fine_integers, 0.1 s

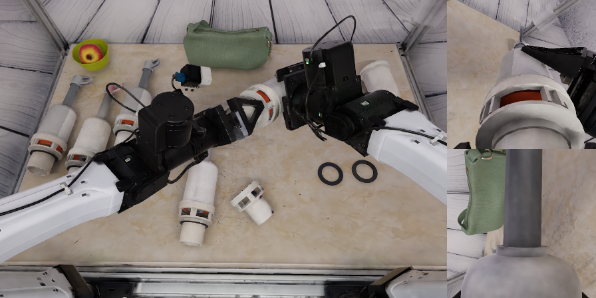R 401 -117 208, 72 27 -64, -59 -26 -77, 70. L 323 -26 244, 64 -72 -27, -29 -55 79, 75. Camera 5 1 695, 47 2 -88, 1 -100 -1
40140,-11734,20750,-19572,13061,-6342,7016,32298,-2636,24423,19434,1029,9199,7504

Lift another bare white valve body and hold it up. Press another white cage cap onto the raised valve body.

40633,-12722,20524,-19443,13417,-6760,5440,30623,-932,24695,19599,933,8991,8546
